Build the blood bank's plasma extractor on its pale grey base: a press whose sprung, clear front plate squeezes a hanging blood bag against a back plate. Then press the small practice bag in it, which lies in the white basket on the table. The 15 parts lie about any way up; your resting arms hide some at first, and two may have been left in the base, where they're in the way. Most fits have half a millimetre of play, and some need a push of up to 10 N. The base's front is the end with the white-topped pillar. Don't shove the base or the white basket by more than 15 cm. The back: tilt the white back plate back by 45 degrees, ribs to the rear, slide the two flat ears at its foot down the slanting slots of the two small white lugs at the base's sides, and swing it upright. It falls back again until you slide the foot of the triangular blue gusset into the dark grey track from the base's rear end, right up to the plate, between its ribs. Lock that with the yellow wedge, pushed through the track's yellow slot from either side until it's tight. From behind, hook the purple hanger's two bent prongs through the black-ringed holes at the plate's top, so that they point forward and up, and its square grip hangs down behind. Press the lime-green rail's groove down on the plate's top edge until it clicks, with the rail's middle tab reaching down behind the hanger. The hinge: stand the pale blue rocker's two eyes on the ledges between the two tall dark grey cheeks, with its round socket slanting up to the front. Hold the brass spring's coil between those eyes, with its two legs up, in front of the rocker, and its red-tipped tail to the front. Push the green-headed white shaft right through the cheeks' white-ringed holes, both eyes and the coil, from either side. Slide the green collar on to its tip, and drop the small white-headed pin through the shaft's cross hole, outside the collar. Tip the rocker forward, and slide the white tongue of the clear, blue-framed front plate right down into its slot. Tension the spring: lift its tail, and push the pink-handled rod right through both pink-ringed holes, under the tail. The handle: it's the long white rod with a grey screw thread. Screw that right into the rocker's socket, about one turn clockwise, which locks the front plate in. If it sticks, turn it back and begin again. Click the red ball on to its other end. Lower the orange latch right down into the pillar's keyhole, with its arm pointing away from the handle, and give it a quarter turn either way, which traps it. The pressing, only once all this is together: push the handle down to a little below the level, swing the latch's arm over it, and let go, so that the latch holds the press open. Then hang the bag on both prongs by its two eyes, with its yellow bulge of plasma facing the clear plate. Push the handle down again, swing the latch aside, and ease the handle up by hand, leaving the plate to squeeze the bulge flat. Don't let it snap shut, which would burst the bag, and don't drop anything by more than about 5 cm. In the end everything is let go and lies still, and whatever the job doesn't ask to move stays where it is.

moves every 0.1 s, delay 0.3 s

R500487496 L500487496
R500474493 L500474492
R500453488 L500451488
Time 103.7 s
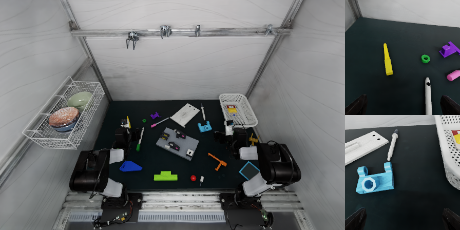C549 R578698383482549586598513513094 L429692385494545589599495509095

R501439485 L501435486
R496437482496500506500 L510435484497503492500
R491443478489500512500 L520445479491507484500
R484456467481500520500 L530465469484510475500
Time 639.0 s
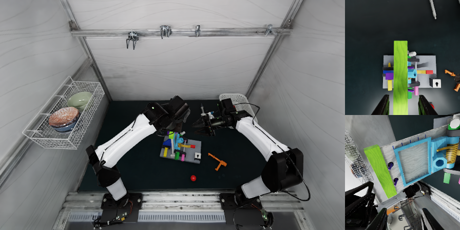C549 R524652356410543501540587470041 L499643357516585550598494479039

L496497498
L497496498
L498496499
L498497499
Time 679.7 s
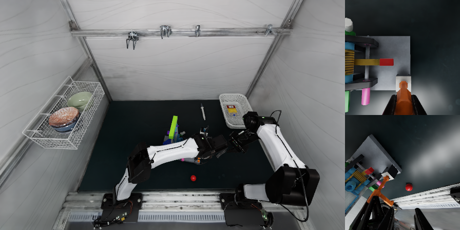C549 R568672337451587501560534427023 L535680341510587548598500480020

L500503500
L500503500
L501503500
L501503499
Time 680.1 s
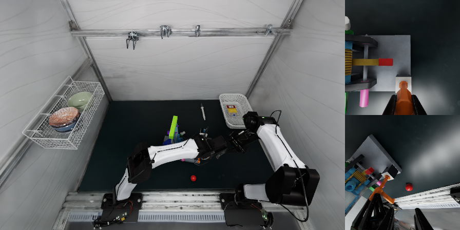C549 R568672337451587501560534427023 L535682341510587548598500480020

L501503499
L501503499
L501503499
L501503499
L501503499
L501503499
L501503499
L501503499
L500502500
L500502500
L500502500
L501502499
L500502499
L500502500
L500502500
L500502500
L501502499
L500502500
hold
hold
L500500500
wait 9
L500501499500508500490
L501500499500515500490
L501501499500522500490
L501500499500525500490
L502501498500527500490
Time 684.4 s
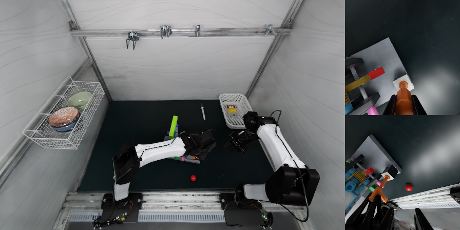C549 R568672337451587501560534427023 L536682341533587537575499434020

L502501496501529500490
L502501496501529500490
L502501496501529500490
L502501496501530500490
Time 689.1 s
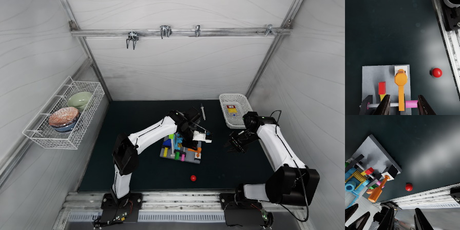C549 R568672337451587501560534427023 L530671341548587487476498403036

R507498512504497497516
R514496523508493494516
R518504546516487488508
R519513563523482484500
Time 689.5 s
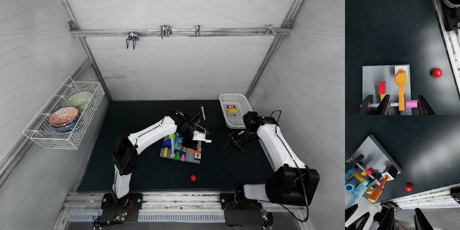C549 R568672337451587501560534427027 L530671341548587487476498403036

R515523574527479481500
R511526581529478479500
R505524586532478478500
R502520590534479478500
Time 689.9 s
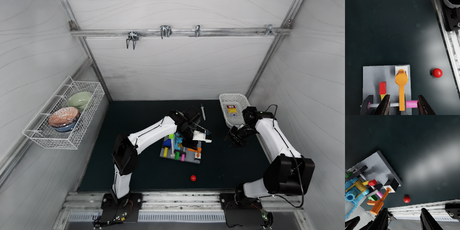C549 R572675349460591506570535437039 L530671341549586487476499403036

R497517593535481478500
R493515595536482478500
R487512596537483478500
R483509596539484478500
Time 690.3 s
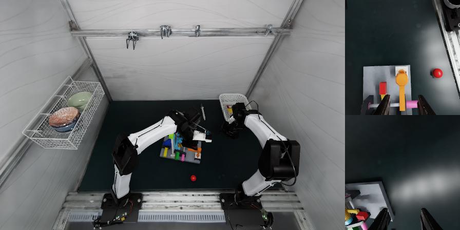C549 R573687369475595519587531462039 L530671341549586487476499403036

R478504594539486479500
R475501592540487480500
R476498583536490483500
R478495574533493486500
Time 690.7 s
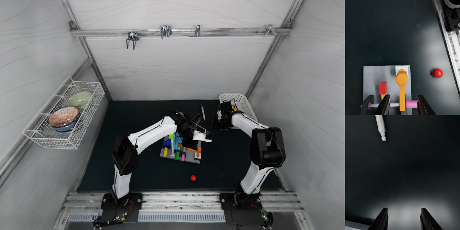C549 R569696389486592537596521483039 L530671342549586487476499403036

R485490561526496491500
R490488549521498494500
R495484536516499497500
R497484525512500498500
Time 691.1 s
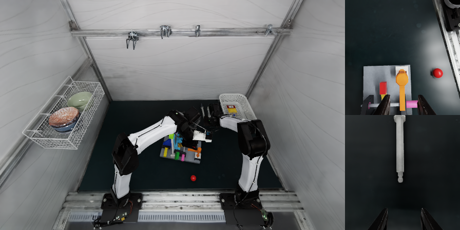C549 R562705411496580560600505501039 L530671342549586487476499403036

R497485518510500498500
R497486515508500499500
R497488514507500499500
R496489513507500499500
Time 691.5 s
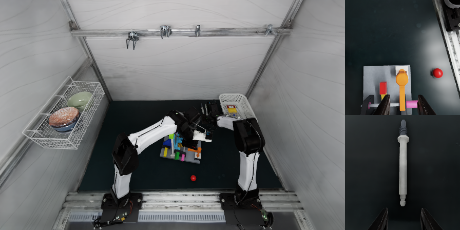C549 R561705418497575566600501503039 L530671342549586487476499403036

R497491511506500499500
R497494507504499499500
R499498503
hold
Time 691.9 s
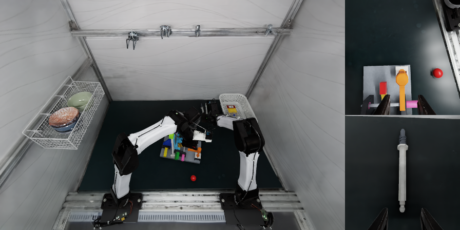C549 R561703420498571570600500502039 L530671342549586487476499403036

hold
hold
hold
R500510508499501501500
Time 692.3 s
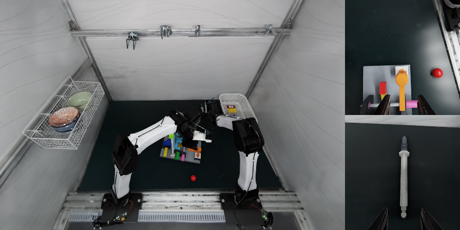C549 R560702422498569572600499503039 L530671342549586487476499403036

R499516516499502501500
R499518517
R501516515
R502511513
R502507514
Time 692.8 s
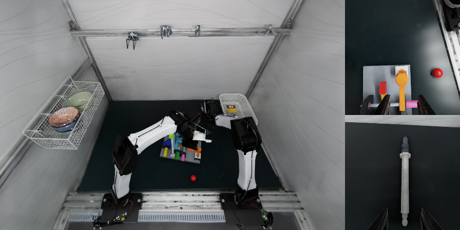C549 R559705425498570572600499503039 L530671342549586487476499403036

R502505510
R502505508
R503505507
R503505508
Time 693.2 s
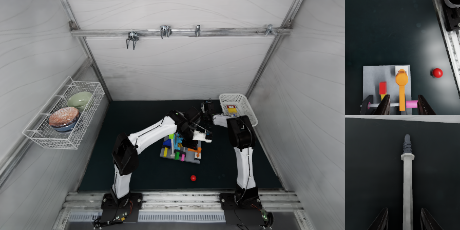C549 R558710429499570571600499503039 L530671342549586487476499403036

R503506507
R504506508
R504504506
R505502504
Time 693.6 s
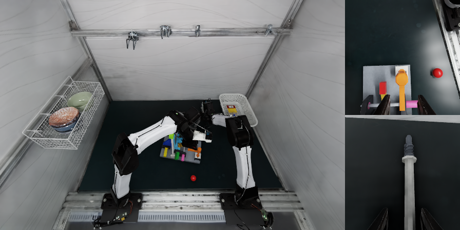C549 R558711431499570572600499503039 L530671342549586487476499403036

R505501502
R505501501
R505501501
R504501501
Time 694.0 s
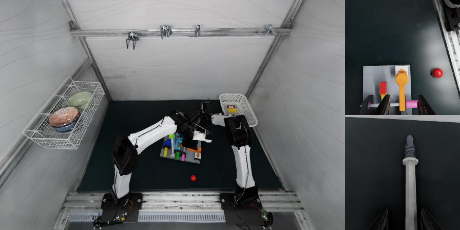C549 R558713433499570572600499503039 L530671342549586487476499403036

hold
hold
hold
hold
R499500499500500500461
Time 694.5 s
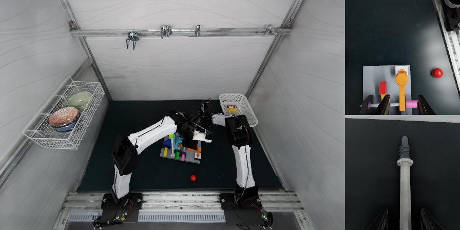C549 R559713433499570572600499502039 L530671342549586487476499403036

R499500499500500500461
R499501499500500500484
R499501499499500500489
R499501499500500500489
